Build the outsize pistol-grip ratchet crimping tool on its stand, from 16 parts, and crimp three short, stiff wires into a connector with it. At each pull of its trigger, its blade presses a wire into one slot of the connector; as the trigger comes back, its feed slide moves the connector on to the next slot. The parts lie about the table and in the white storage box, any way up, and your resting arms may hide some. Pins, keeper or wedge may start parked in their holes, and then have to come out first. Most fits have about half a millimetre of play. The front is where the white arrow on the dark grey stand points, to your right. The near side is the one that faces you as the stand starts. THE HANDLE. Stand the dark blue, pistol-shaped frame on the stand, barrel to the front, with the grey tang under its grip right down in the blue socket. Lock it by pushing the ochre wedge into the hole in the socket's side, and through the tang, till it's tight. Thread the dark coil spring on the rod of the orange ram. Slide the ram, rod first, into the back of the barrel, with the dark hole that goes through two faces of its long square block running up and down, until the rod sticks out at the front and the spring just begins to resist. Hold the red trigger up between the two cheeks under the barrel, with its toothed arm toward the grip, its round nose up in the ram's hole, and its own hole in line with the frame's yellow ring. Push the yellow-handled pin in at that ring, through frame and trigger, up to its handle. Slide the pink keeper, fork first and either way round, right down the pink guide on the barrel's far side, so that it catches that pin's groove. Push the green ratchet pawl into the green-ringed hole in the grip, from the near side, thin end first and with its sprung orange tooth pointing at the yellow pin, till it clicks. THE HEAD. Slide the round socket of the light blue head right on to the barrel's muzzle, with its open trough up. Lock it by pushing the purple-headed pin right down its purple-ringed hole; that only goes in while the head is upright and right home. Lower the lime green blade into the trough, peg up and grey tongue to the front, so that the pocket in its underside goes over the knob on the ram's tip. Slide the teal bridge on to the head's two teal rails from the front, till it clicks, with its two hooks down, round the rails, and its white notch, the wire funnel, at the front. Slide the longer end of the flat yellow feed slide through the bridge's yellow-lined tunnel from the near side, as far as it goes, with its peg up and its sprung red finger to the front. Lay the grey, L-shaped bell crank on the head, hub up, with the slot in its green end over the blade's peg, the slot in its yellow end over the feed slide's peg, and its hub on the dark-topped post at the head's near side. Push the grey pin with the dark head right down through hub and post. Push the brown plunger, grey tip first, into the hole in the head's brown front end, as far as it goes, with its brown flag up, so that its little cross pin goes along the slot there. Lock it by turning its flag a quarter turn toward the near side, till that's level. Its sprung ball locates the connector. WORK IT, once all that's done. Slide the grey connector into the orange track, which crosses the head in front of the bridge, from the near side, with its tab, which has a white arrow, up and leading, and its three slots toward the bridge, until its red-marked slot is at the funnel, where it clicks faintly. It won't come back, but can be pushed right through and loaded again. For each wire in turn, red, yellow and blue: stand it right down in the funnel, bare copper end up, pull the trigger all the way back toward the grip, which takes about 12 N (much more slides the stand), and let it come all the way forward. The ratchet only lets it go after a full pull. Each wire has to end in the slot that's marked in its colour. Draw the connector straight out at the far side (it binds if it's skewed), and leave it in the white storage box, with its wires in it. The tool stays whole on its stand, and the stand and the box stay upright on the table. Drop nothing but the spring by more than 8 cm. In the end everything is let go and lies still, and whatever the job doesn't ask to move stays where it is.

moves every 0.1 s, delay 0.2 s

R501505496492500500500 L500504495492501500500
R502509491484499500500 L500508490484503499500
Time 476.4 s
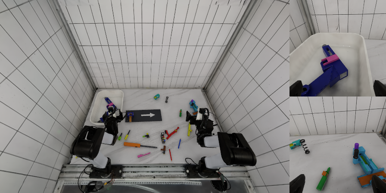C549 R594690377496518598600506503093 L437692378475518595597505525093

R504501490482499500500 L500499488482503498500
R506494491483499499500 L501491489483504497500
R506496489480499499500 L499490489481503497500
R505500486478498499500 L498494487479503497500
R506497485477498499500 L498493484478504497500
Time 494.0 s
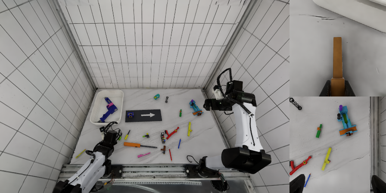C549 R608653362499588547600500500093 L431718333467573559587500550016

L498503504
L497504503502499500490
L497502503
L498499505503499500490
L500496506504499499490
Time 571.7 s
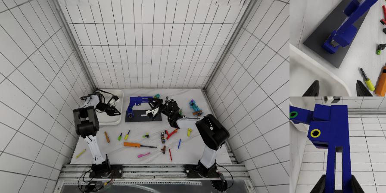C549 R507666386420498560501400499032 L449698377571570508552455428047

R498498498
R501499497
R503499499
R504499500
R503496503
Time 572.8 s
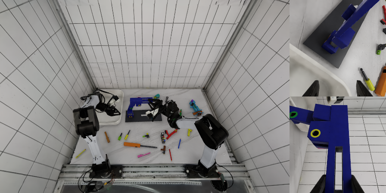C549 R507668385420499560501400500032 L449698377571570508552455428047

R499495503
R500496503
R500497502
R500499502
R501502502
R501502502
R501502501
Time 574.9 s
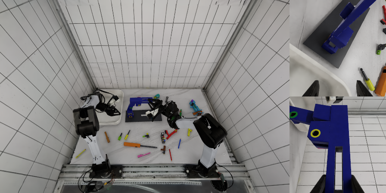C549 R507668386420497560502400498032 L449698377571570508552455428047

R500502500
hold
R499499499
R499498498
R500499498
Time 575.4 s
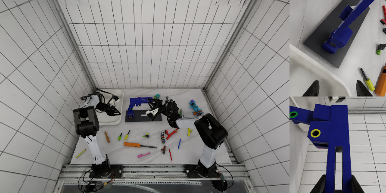C549 R507669386420500560500400501032 L449698377571570508552455428047

R500498498
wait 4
R500499498
R499500498501499501490
R499501498
R499503498
R499503498
R499503498
R501503498
R502503499
R502503499
R501503500
R499504500
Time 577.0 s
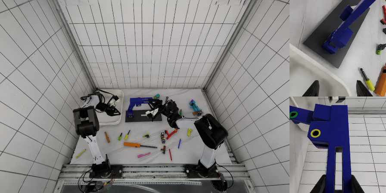C549 R507669386420500560500400500032 L449698377571570508552455428047

R498504499
R497504499
R497504499
R499504500
R500504500
R501504500
R502504500
R500506500
R499507500
R499507500
R498507500
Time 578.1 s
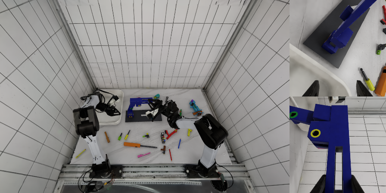C549 R507669385420500560500400499032 L449698377571570508552455428047

R498507500
R498507500
R499507500
R499507501
R498506501
R498505501
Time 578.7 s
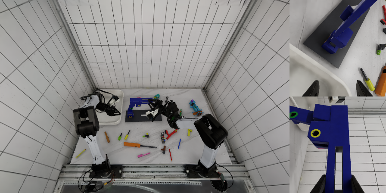C549 R507669385420499560500400499032 L449698377571570508552455428047

R499502500
hold
hold
hold
hold
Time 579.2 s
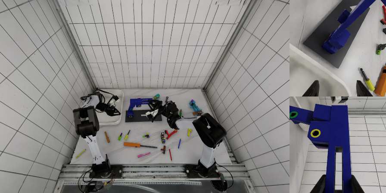C549 R507671386420500560500400500032 L449698377571570508552455428047

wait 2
R499498500
hold
R500498500
R499502499
R498506498501499500490
R498507498
R499509499
R499509499
R499510499
R499510499
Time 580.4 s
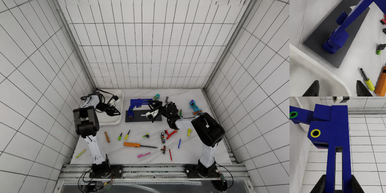C549 R507673386420499560501400500032 L449698377571570508552455428047

R498509499
R498506499
R498503498
R498503498
R498503499
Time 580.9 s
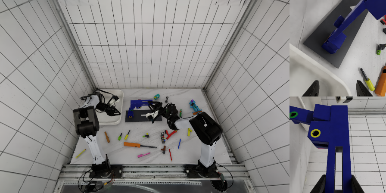C549 R507676386420499560501400500032 L449698377571570508552455428047

R498503499
R498502499
R498503499
R498503499
R498502499
R499502500
R499502500
R499502500
R499502500
R500502500
R501501501
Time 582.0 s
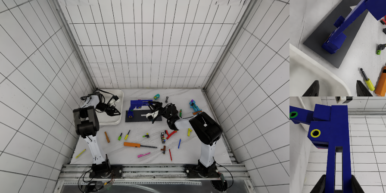C549 R507676386420498560501400499032 L449698377571570508552455428047

R501501501499500499521
R501501501499500500521
R501501501499500499519
R506504505
R509506508497503498500
R509506508497503498500
R507505507497503498500
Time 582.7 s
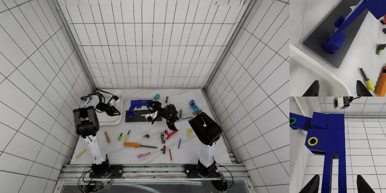C549 R505674384418497557502400498052 L449698377571570508552455428047

R506505506498502498500
R505504505
R504501503
R501499501
R500498500
R500498500
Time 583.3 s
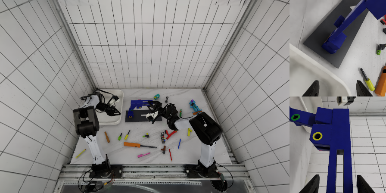C549 R507677385419500559500400500052 L449698377571570508552455428047

R500497500
R500497500
R500497500
R500497500
R500497500
R500497500
R500497500
R504496491 L495500491499493503500
R508495482501500502500 L490499482498485507500
R512497473 L485497471497478510500
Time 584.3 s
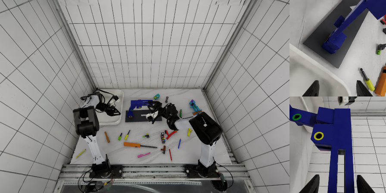C549 R507677385419500559500400500052 L450698377571570508553454428047

R513498469500500501500 L479493472498474512500
R509497479 L477496475499473513500
R504497488 L477502475497472513500
R500498494 L477506477496472513494
R499501495 L476507479496472513494
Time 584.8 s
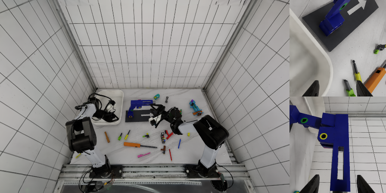C549 R512676378419499559500400500052 L446696361559578522575457449047

R499502495 L475507482496472513495
R499502495 L475508483496472513500
R500501496 L476509485497473513500
R501499498 L476510486497473513500
R501498499 L475511489497472513500
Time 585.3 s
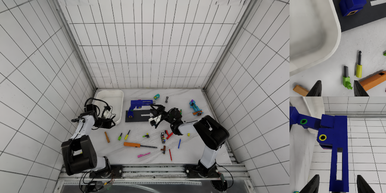C549 R511677377419500559500400500052 L440698349538587533592467481040

L475512491497472513500
L475513493498472514500
L475513494498472514500
L475513497499472514500
L474513500499471514500
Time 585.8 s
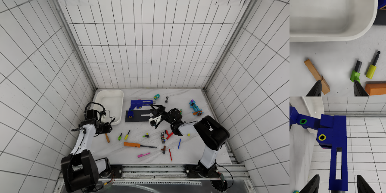C549 R512676377419499559501400500052 L434702343517592535597478510040

L474513502500472514500
L476511504500474514500
L478509505501478512500
L482508506501483510500
L485510505501487508500
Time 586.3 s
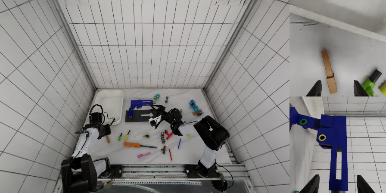C549 R512676376419499559501400500052 L429707341496594533592490537040

L488511505500490508500
L490511505500491507500
L490510505499492507500
L491508505500493506500
L491505504501495506500
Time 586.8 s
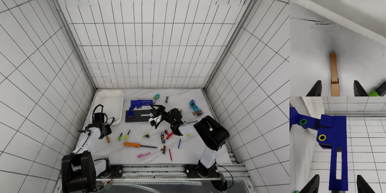C549 R512676376419499559501400500052 L427710341489595530588495548040

L492503504501496505500
L493502504501497505500
L493502504501498505500
L493502504501499505500
L494502503501499504500
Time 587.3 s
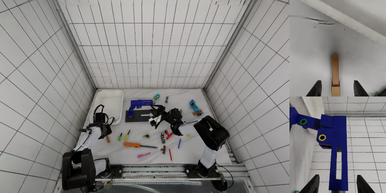C549 R512676376419499559501400500052 L427711341486595529586497551040

L496501502
L498501501
hold
hold
hold
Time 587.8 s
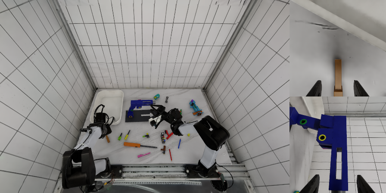C549 R512676376419499559501400500052 L425711342482594530586500552040

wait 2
L500509504502500500500
L498518509505500500500
L498526506503500500500
L498524505501500500500
L498514507
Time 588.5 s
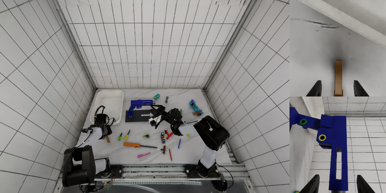C549 R512676376419499559501400500052 L425717341483594529586500552040

L498504508503500500500
L498498507503500500500
L498498505
L499498503
L499498503501500500460
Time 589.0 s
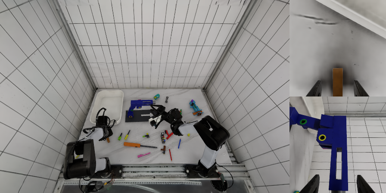C549 R512676376419499559501400500052 L425721342483594529586500552040

L499498502501500500460
L499499502501500500484
L499499502501500500490
L499499501501500500490
L499499501500500500490
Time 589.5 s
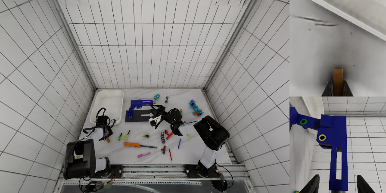C549 R512676376419499559501400500052 L425721343482594530586499552011

L500484500
L500469500
L500470500
L501478500
L502494494
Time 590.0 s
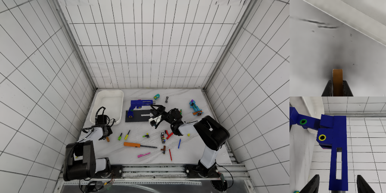C549 R512676376419499559501400500052 L424715344482593532585499552011

L502500493497501499490
L501498496
L501498498
L501497499
L501497500
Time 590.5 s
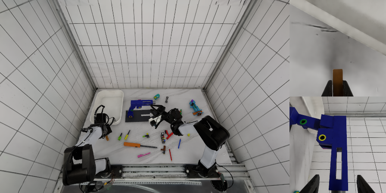C549 R512676376419499559501400500052 L425714343482594530586500552011

L501496502
L500497502
L500498502
L500499502
L500499502
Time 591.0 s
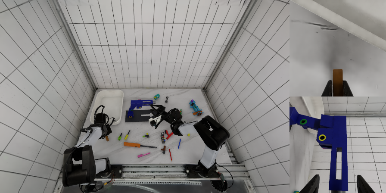C549 R512676376419499559501400500052 L425714343483594530586499551011

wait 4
R499500499493500504500 L511494501502500492490
R498499498485500509500 L522489502503500483490
R497497495479501513500 L530482504505500476490
R497494494476501515500 L534478504506499473490
R497491494475502516500 L537477503506499471490
R498493495473503516500 L538476503506499470490
R498495495472503516500 L538475503506499469490
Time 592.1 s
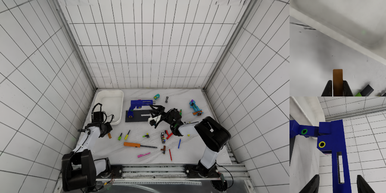C549 R510675374419501558513403520052 L433706346504592538583476550011

R498496495472504516500 L538474503506499468490
R498496496472504517500 L538473504506500468490
R497495495472504517500 L538471505506500468490
R498495495472504517500 L539469506507500468490
R498494495472504517500 L538467508508500468490
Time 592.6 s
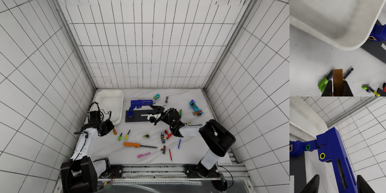C549 R507673371419504558531418549052 L445697348534582547569444547011

R498493494473505517500 L536466510509500469490
R497493494473505517500 L535469509509500469490
R497493494473505517500 L535471508508500469490
R498493495473505517500 L535472507508501469490
R498492495473506517495 L535469508509501470490
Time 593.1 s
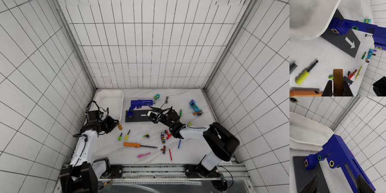C549 R505671366419508559547448571052 L457685352558558557541418541011

R497491494473506517495 L534466509510501470490
R496490494474506518495 L532465507510502471490
R497489494474507518500 L531465506510502472490
R497489495474507518500 L528466504510503474490
R497487495474507518500 L527467503510502476490
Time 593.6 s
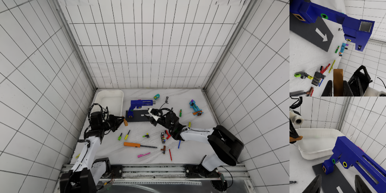C549 R503670362420512559556479580045 L467677354571533562514407533011

R496486495475507518500 L524474501508502479490
R496486495476507518500 L523483500506502481490
R496485495476507518495 L514491501503501487490
R496485495476508518495 L507494501503500492490
R496484495476508519500 L502493501504499495490
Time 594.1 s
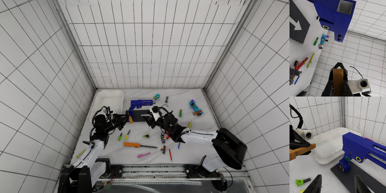C549 R501670357421516559561516577043 L476671354578512561493404528011

R496484494477508519500 L502497500503499497490
R497485494477509519500 L502502499
R497484494477509518500 L501504499
R496483494477509518495 L501505499
R497483495477509519495 L501502500
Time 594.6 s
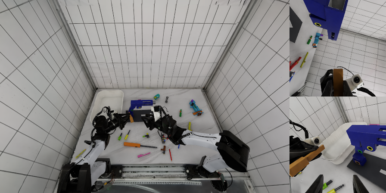C549 R498668351422519560560552561040 L477669355578507562489404525011

R497484494477509519500
R497486494477509518500
R497485494477510518500
R497484494478510519500
R498484493478510519500
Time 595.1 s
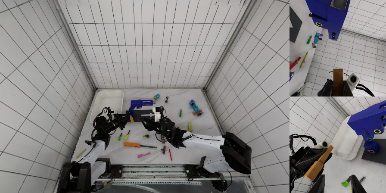C549 R496667347423522560552576540036 L477669355578506562488404524011

R498485493478510519500
R498485494478510518500
R497484494478511519500
R498484494478511519500
R498485493478511519500
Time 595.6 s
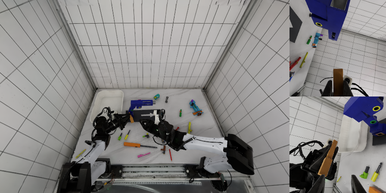C549 R494666342424524560538592511036 L477669355578506562488404524011

R498484493479510518500
R498483494482509517500
R498484497486508514500
R497486501491507510500
R495488504494506507500
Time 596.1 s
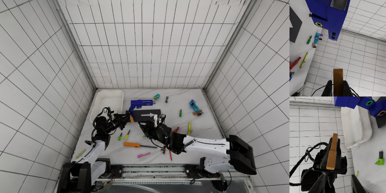C549 R492665337424526560520597484036 L477669355578506562488404524011

R493489506496505506500
R491493507496504505500
R490498507496504503500
R492497506498503502500
R495494505499503502500
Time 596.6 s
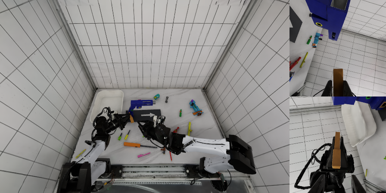C549 R490664337425525561513596476036 L477669355578506562488404525011

R497493504
R498493504
R498493504
R498493505
R498495504
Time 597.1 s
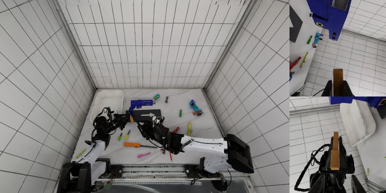C549 R490663337425525561511596474036 L477669355578507562488404525011

R499499503
R500502501
R500502500
hold
hold
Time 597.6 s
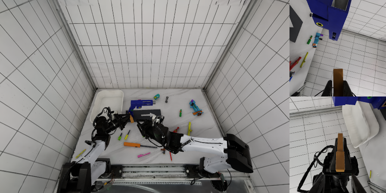C549 R489662338426524563510596474036 L477669355578507562488404525011

hold
R494502505500498500500
R490504510501497499500
R488504512501496500500
R489502512501496500500
R491497510501496502500
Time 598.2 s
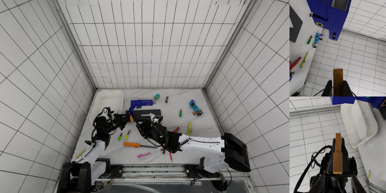C549 R486665340426527561513596474036 L477669355578507562488404525011

R491494508501497503500
R492495507502498502500
R492497507502498502500
R493498508
R494497508
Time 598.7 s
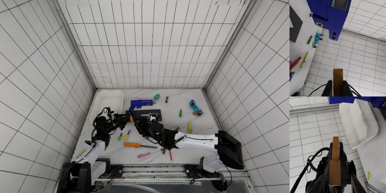C549 R483666343425527560514596474036 L477669355578507562488404525011

R496495506
R498494504
R499493503
R499494503
R500495502
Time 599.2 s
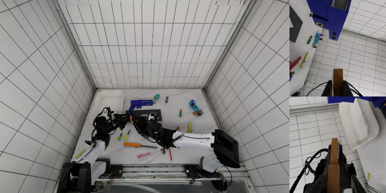C549 R482666344424526560513596474036 L477669355578507562488404525011

R499497501
hold
hold
hold
hold
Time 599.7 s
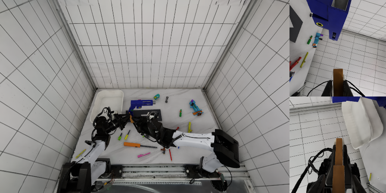C549 R482665344423524559512596476036 L477669355578507562488404525011

hold
R501501501499501499464
R501501501499501499464
R501500501499501500486
R501500501500501500485
R501500501500501500485
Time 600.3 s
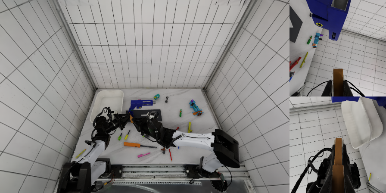C549 R482665344423525559512596475015 L477669355578506562488404525011

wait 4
L500500500500500500516
L500501500500500500516
L495502493499502500514
L491503487498503500500
L489502484497504500500
L492500486498504500500
L494500489499503500500
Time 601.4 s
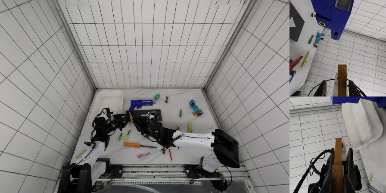C549 R482665345424525560512596475015 L474669352578507562489404526027

L493500491
L491499492500501500500
L491497493
L493498493500500500500
L492498493
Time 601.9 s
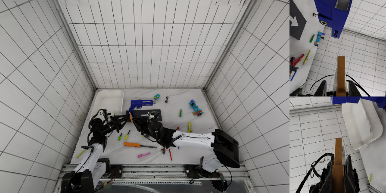C549 R482665345424525560512596475015 L471669350578508562489404526027

L493498494500500499500
L495499495
L499500496
L500499497
L499498498
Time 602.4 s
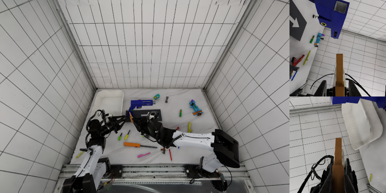C549 R482665345424525560512596475015 L469669349578508563489404525027

L499498498
L499497498
L500497499
L500498499
hold
